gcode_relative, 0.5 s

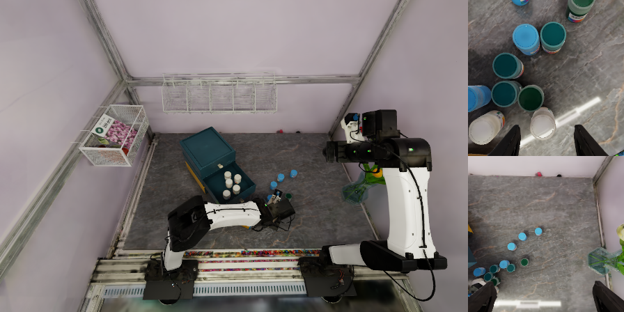R 287 -301 390, 64 0 -77, 0 -100 0, 89. L 186 -95 77, 38 -24 -89, -51 -86 2, 53. Camera -126 70 891, 62 -2 -78, -2 -100 1

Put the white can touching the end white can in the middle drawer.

T2 G91 G1 X-1.9 Y6.2 Z-26.2 A1.3 B0.4 C0.1 S53.9
